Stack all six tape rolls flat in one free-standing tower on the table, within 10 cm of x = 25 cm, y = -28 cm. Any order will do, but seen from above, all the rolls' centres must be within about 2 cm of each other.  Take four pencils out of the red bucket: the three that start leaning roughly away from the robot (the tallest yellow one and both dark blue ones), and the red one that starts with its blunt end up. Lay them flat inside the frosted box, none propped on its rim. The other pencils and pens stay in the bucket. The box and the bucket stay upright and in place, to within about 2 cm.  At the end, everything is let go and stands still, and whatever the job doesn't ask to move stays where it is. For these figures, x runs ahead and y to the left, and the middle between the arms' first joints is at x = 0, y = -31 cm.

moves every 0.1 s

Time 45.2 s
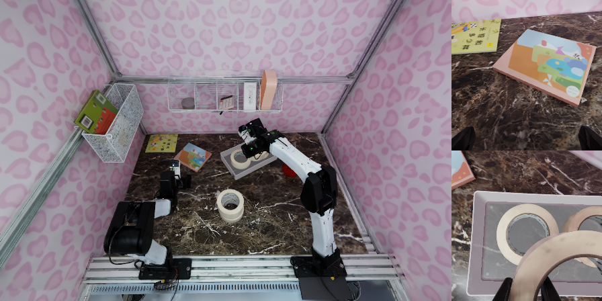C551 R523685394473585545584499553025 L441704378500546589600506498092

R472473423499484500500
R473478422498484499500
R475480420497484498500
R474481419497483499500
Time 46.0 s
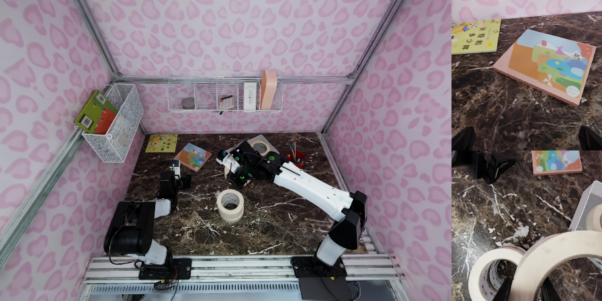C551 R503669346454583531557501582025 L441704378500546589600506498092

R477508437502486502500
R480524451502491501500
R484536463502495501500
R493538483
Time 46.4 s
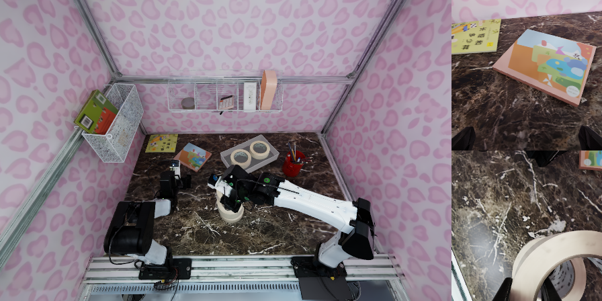C551 R497678328451584523544501590025 L441704378500546589600506498092

R497535495501502501500
R498522502502503502500
R497514503502503503500
R499512502502502502500
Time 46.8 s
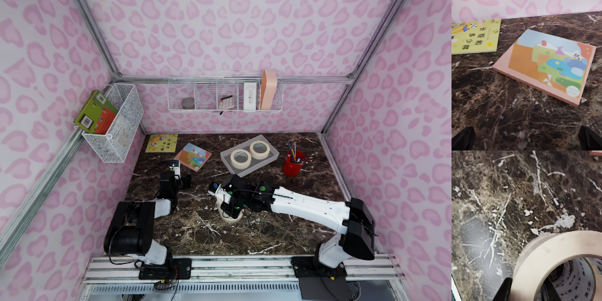C551 R497686327452584523544501590025 L441704378500546589600506498092

R501513500
R502509500
R502505500
hold
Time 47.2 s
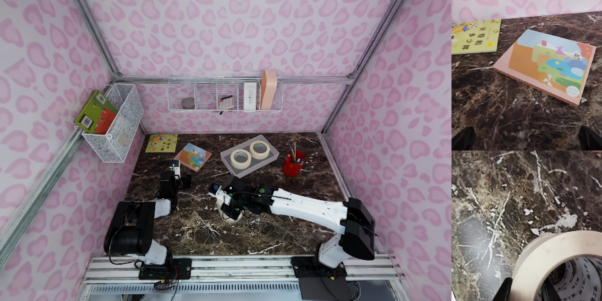C551 R497689327451584524544501590025 L441704378500546589600506498092

R502501500
R503502499500502499527
R503502499500502499527
R503503499499502499516
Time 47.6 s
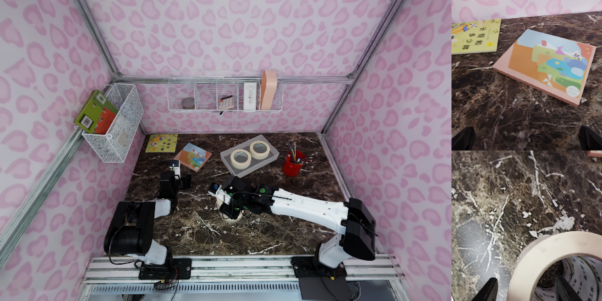C551 R497688328450583525545500589051 L441704378500546589600506498092

R503505497
R503505497
R502504497
R502503498
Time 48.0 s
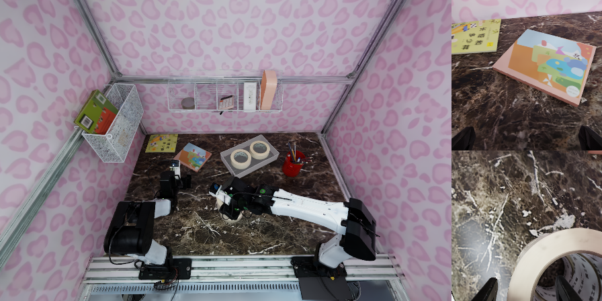C551 R497688327451583525546500589051 L441704378500546589600506498092

R502502499
R502502499
R502502499
R501502499
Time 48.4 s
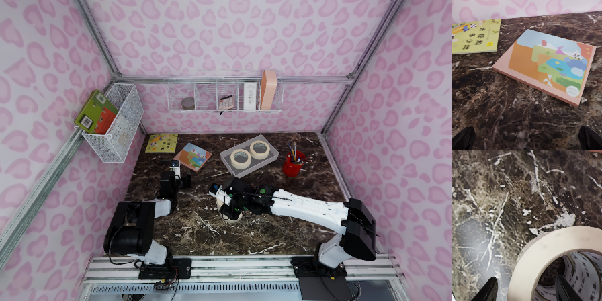C551 R497689327451584525546500589051 L441704378500546589600506498092

hold
hold
hold
R506489497499499498500
R513478493498499496500
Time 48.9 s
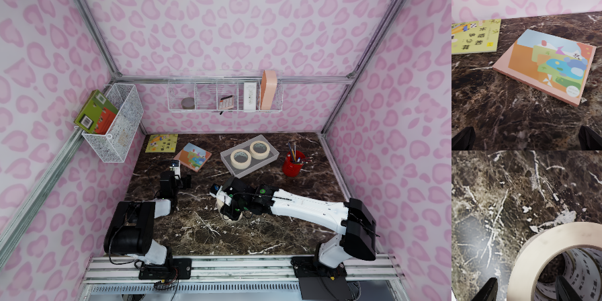C551 R499689326454585524546500589051 L441704378500546589600506498092

R514462496
R513447500500500500500
R515447520501502503500
R519454537500503503500
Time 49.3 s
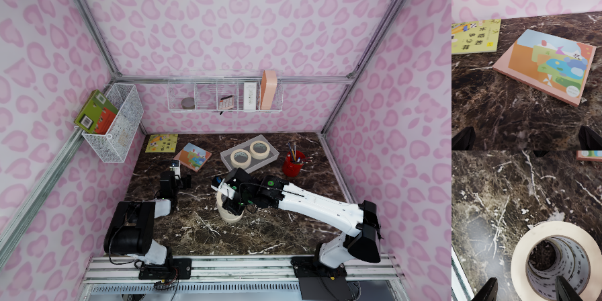C551 R501674329452584525548501588051 L441704378500546589600506498092

R522475563500503501500
R520492576500501501500
R513519581500498498500
R509536580499496497500
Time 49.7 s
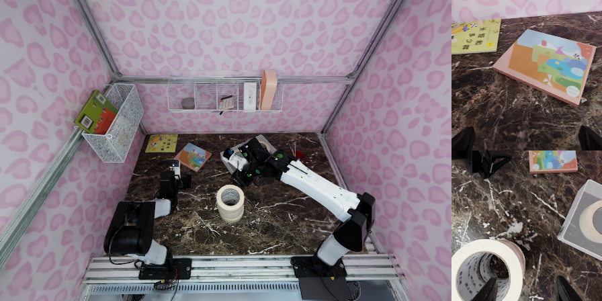C551 R510671354455584530556501583051 L441704378500546589600506498092

R504543577500495498500
R500542578502495501500
R500543578504498503500
R500544579505500504500
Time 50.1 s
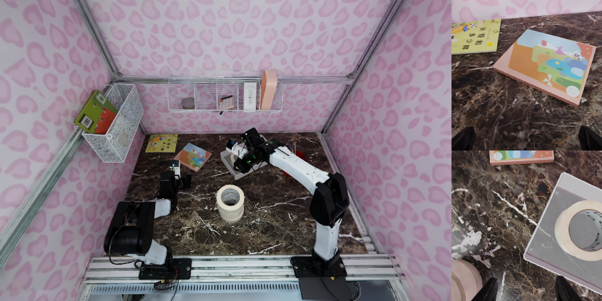C551 R514687378458586529558501581051 L441704378500546589600506498092

R497545569504500504500
R494544560504500504500
R492536542503499504500
R492527529502498503500
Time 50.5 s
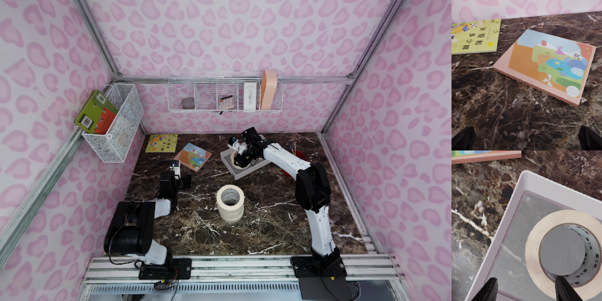C551 R515702394459586531562501579051 L441704378500546589600506498092

R493513518502498503500
R494504513503498503500
R495501509502497503500
R496502507502497502500
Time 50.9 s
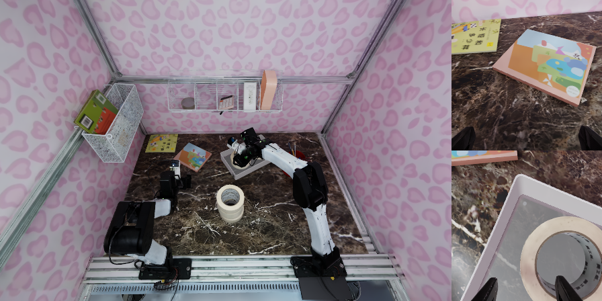C551 R514704396458585532561500579051 L441704378500546589600506498092

R496503506501497502500
R496503506501498502500
R497503506
R499504504
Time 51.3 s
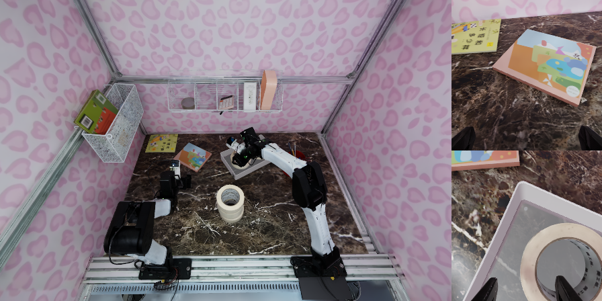C551 R513704397456584532560501580051 L441704378500546589600506498092

R500504502
hold
hold
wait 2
R498512505501500500495
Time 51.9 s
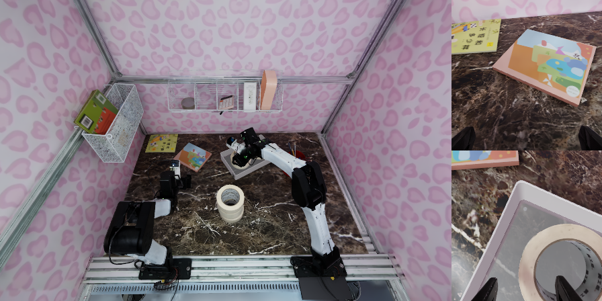C551 R513704398456584532560501580050 L441704378500546589600506498092

R496524510502501501495
R496533509501501500493
R497537504498501499500
R500527499
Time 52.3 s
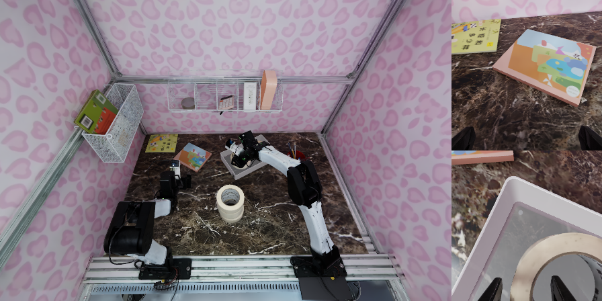C551 R511713400456583533560500580043 L441704378500546589600506498092

R501515498
R501506497
R501504497
R502505497499501499495
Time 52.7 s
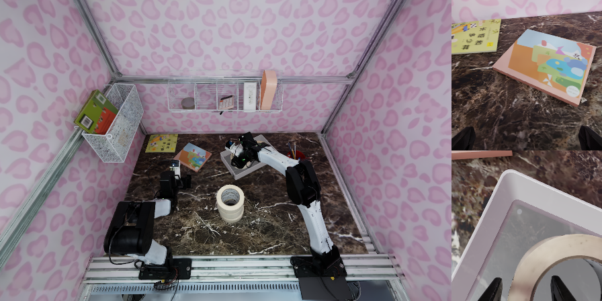C551 R511714401455583533560500580042 L441704378500546589600506498092

R502505496499501499495
R502505496499501499492
R502503497499500499492
R501498500500501500492
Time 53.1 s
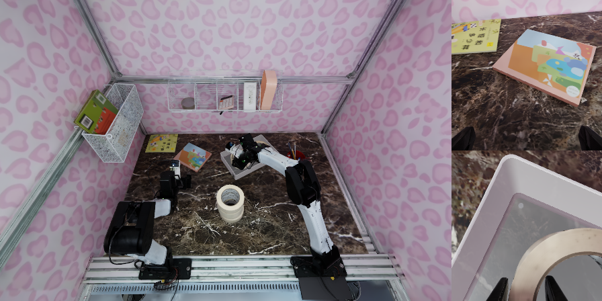C551 R511716400456584532560501580032 L441704378500546589600506498092

R501497500500501500492
R500497500500500500492
R501498499500500500492
R501498499500500500492
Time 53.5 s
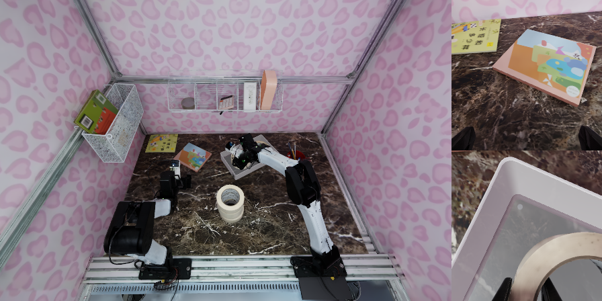C551 R511716400456584532560501580026 L441704378500546589600506498092

R501498499500500500495
R500498499500500500495
R502489496498500499506
R504480493497500498500
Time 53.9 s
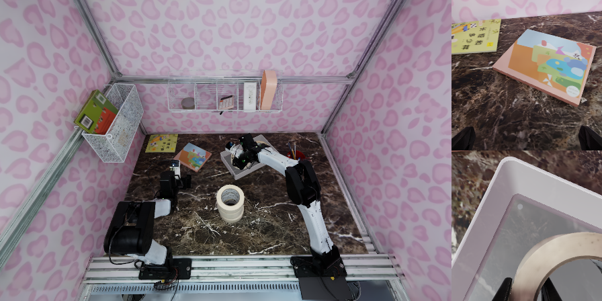C551 R512716400456584531560501580026 L441704378500546589600506498092

R504465493497500498500
R503450495
R498439503503500501500
R495432510507500504500
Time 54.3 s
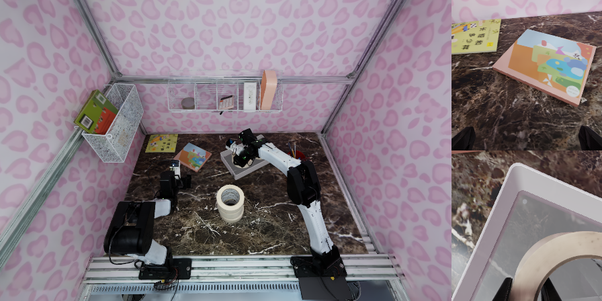C551 R512708398459587527560503580025 L441704378500546589600506498092

R496445509507500504500
R498461505505500503500
R499475501503500502500
R499479502504500502500
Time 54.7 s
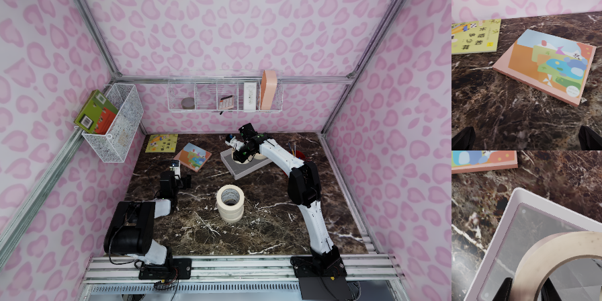C551 R512702399458587528560503580025 L441704378500546589600506498092

R497478505505500503500
R497477506506500503500
R497478506505500503500
R497479506505500503500
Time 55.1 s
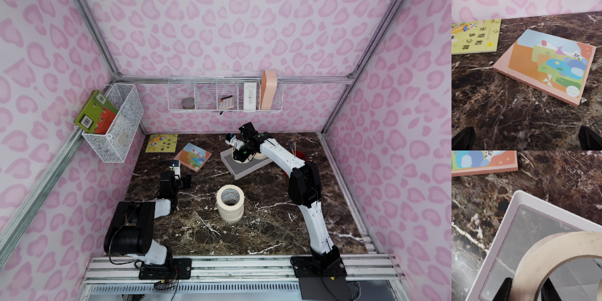C551 R512699399458586530560502580025 L441704378500546589600506498092

R497485505504500502500
R498494502
R499502501
R500505501
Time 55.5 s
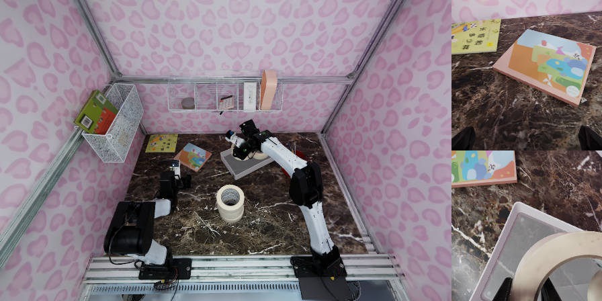C551 R512695400456584532560501580025 L441704378500546589600506498092

R500505501
R500505501
R500505500
R500505500
R500505500
R501505499
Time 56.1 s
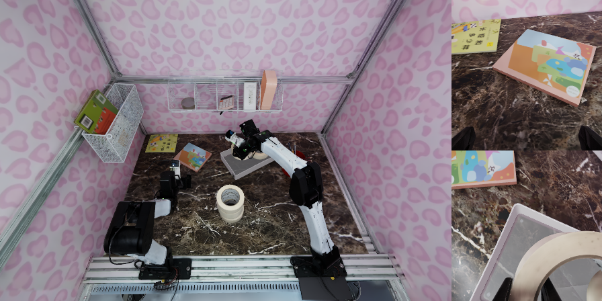C551 R511695401456584533560500580025 L441704378500546589600506498092

R501505499
R501493493498500499500
R501481487497500498500
R498463470498500498500
R493446456501500500500
R487439436502498501500
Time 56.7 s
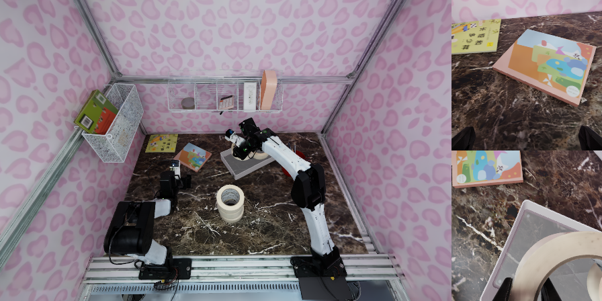C551 R511690396458585532561500579025 L441704378500546589600506498092

R484437424502498502500
R484447420502498502500
R487461420500498501500
R489475419499498500500
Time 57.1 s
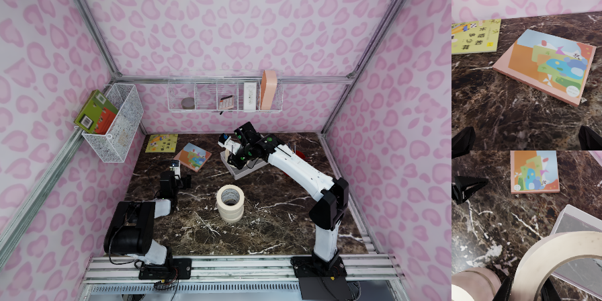C551 R503668368452581533555499584025 L441704378500546589600506498092

R489481420499498501500
R489490419499497501500
R488495420500496502500
R488510433500496500500
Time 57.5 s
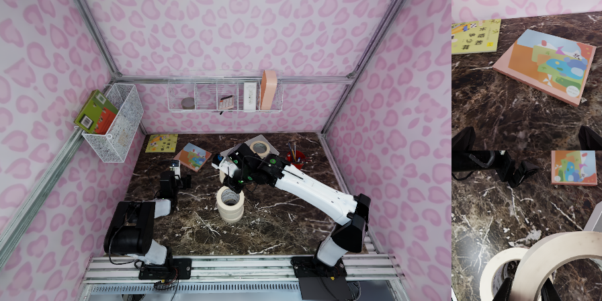C551 R499665339449582527548501588025 L441704378500546589600506498092

R488523446499497498500
R492530470
R496532487500502498500
R499524498
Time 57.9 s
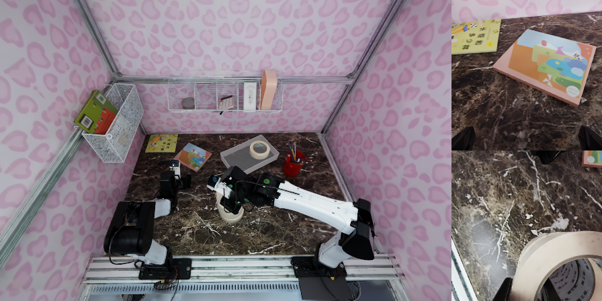C551 R497676327452585523544501590025 L441704378500546589600506498092

R499515502502502501500
R499508502502501502500
R500506501
R500503500
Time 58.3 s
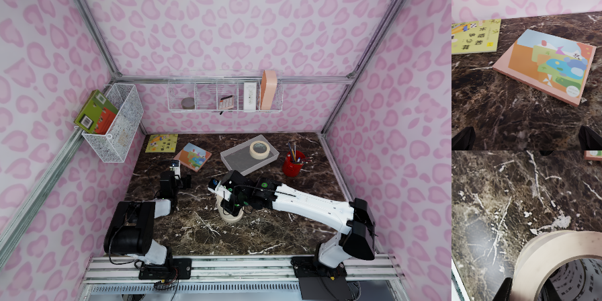C551 R497680327452584523545501589025 L441704378500546589600506498092

hold
hold
hold
R501502500501501499527
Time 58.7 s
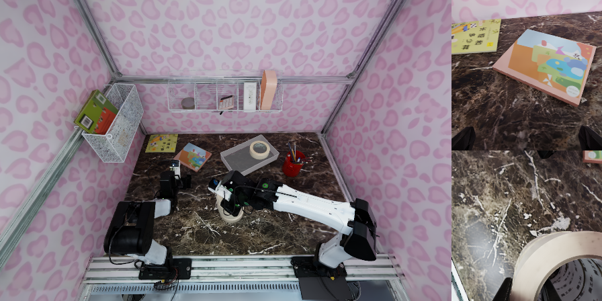C551 R497680327451584524545501589030 L441704378500546589600506498092

R501502499500501499527
R502502499500500498516
R503503497
R503503497
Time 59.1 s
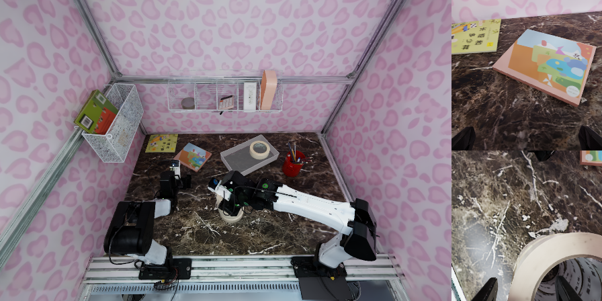C551 R496680328451583526546500589051 L441704378500546589600506498092

R503503498
R503503498
R503503499
R502502499
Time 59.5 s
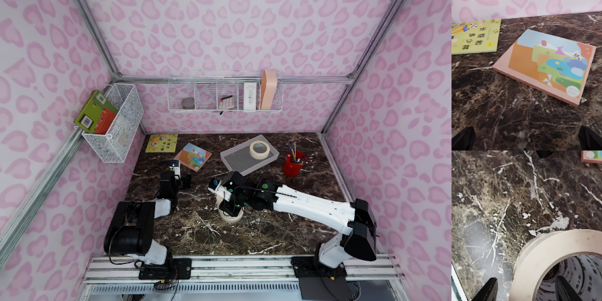C551 R497680327452584525546500589051 L441704378500546589600506498092

hold
hold
hold
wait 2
R505489497499500499500
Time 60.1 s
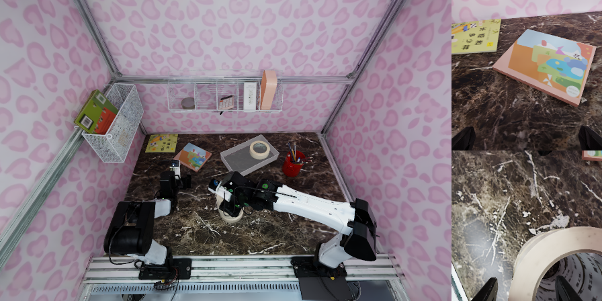C551 R498681327452584525546500589051 L441704378500546589600506498092

R512478494498500497500
R514463496499502498500
R515451498
R520451515500507501500
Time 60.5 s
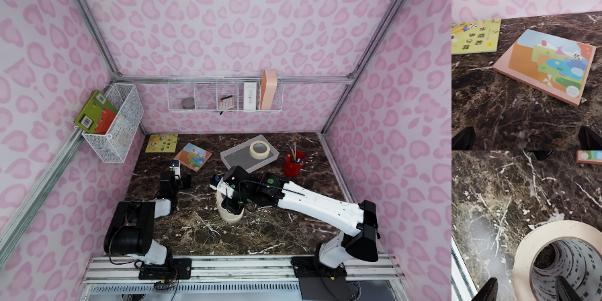C551 R500670326453585524546500589051 L441704378500546589600506498092

R527456531500512501500
R532474556499517500500
R534491571498519499500
R530513578497518497500
